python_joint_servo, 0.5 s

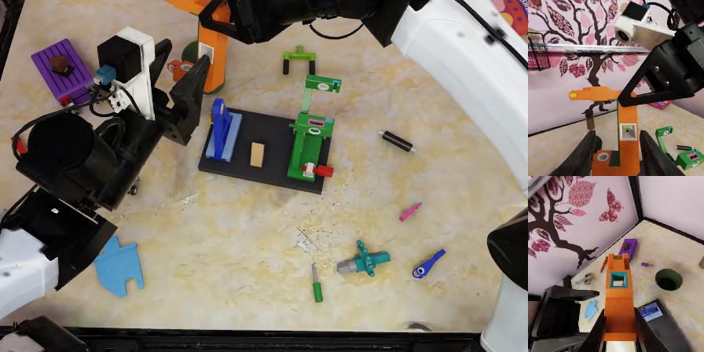R joints 34 114 120 -44 -34 5, 385 75 316, 23 83 -51, 79 -47 -41, 28. L joints -31 65 32 38 -4 0, 338 117 291, 89 -45 9, -45 -89 -1, 50. Camera -2 12 712, 41 1 -91, 1 -100 -1
right.servo_j([0.589, 1.984, 2.098, -0.773, -0.600, 0.090])
right.gripper.move(0.028)
left.servo_j([-0.540, 1.137, 0.557, 0.663, -0.064, 0.005])
left.gripper.move(0.050)

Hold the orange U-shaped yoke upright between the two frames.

right.servo_j([0.593, 2.007, 2.077, -0.675, -0.662, 0.108])
right.gripper.move(0.000)
left.servo_j([-0.541, 1.137, 0.557, 0.663, -0.064, 0.005])
left.gripper.move(0.051)
